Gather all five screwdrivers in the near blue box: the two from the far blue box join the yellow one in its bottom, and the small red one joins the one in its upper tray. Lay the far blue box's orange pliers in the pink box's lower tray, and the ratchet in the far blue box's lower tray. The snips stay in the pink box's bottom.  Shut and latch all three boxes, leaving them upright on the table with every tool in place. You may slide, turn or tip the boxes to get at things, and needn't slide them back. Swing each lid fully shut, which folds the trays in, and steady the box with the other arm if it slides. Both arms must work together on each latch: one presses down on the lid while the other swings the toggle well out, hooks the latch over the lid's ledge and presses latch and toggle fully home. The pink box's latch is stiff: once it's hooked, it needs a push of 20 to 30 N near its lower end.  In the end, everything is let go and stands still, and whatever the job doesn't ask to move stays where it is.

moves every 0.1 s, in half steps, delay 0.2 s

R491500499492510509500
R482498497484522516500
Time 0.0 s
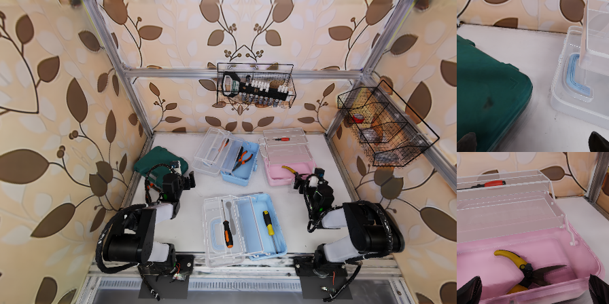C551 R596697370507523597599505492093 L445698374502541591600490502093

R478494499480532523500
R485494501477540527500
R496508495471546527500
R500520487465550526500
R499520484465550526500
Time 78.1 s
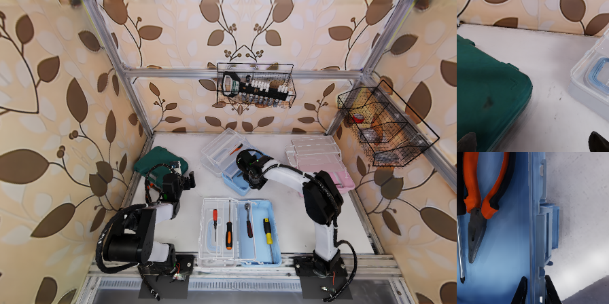C551 R533709367507594532575517436013 L445698374502541591600490502093

R501500485491504499500
R499494490
R499494490
R498494494
R499496496
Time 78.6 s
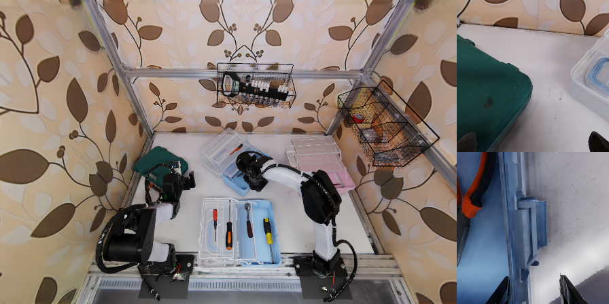C551 R534711365510596527573512433040 L445698374502541591600490502093

R497496499
R497496499
hold
hold
hold
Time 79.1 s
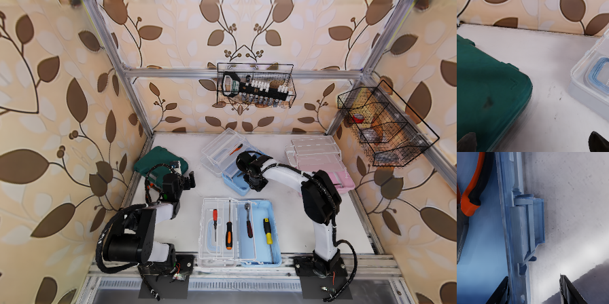C551 R534710364510596526573511432040 L445698374502541591600490502093

R496482495
R495466491
R493442485
R491426480
R496410474
R498400469
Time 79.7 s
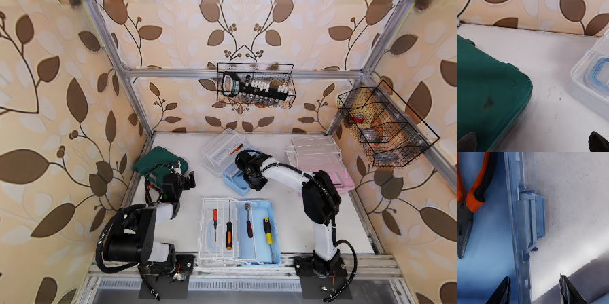C551 R533708364510596525573510432040 L445698374502541591600490502093

R508404485
R518414503501500504500
R532446532497500503495
R541472554495498504495
R547492571493496504500
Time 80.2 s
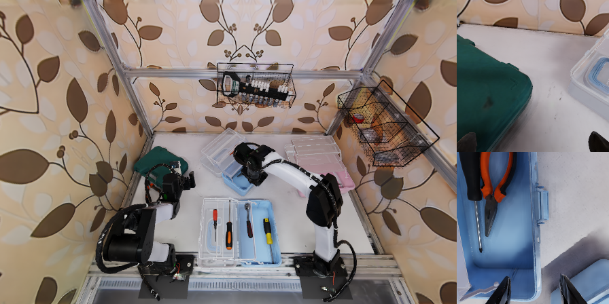C551 R531692362508596527573513433039 L445698374502541591600490502093

R543512574491492503485
R536518570488488502485
R528512566491486503492
R520504546495488504500
R518504534494488502500
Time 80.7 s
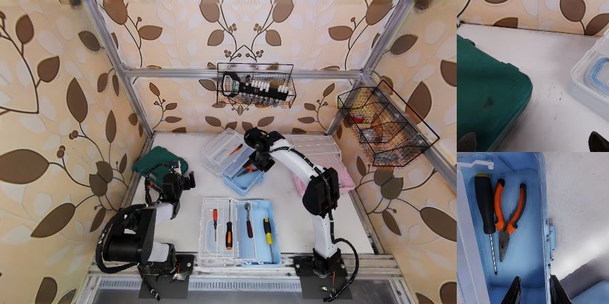C551 R539690378504597524571514431021 L445698374502541591600490502093

R516504528494490502500
R513504534494490502500
R513508527494492502500
R516508522494492502500
R516508516496494501500
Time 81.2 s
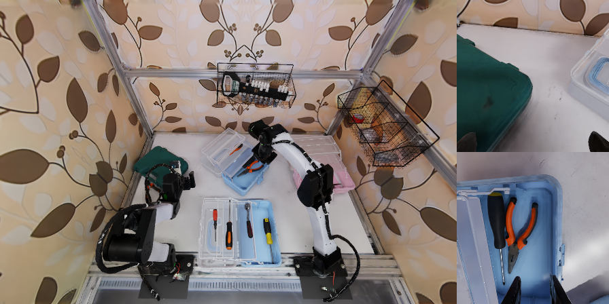C551 R542690387501598522572514433021 L445698374502541591600490502093

R511506515496494501500
R508504516496494501500
R509506520498494501500
R509506516496494501500
R511508507
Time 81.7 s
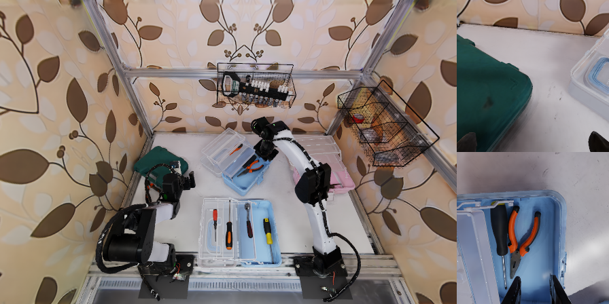C551 R544690391499598521573514433021 L445698374502541591600490502093

R506506504
R504506501
R503506501
R503506503
R504506505
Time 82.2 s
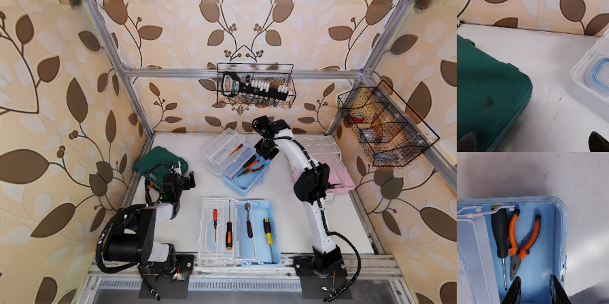C551 R545691392499598519573514434021 L445698374502541591600490502093

R504504505
R503504503
hold
hold
hold
